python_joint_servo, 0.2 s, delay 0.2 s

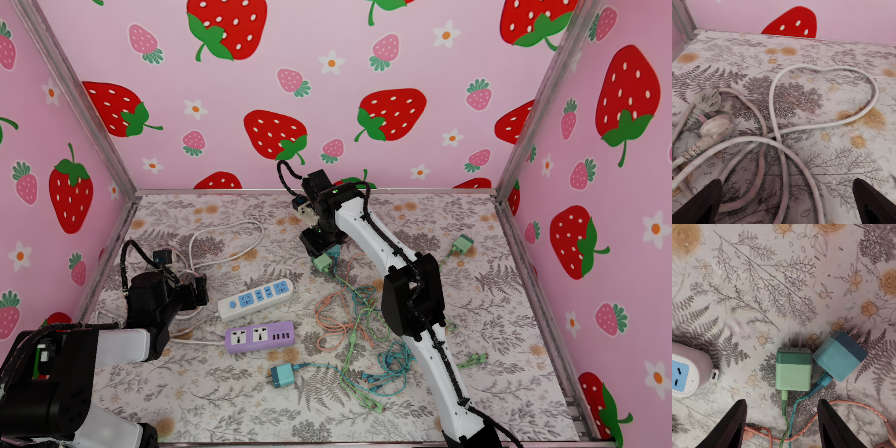R joints 31 143 140 -69 -4 -9, 469 -15 95, 22 22 -95, 65 -76 -2, 54. L joints 1 89 25 35 -1 -4, 386 314 72, 88 3 -48, 6 -100 6, 95. Camera -126 -54 887, 65 0 -76, -1 -100 0
right.servo_j([0.534, 2.492, 2.436, -1.209, -0.070, -0.163])
right.gripper.move(0.054)
left.servo_j([0.009, 1.556, 0.440, 0.612, -0.017, -0.063])
left.gripper.move(0.095)

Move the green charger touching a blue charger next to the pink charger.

right.servo_j([0.528, 2.530, 2.438, -1.186, -0.041, -0.146])
right.gripper.move(0.055)
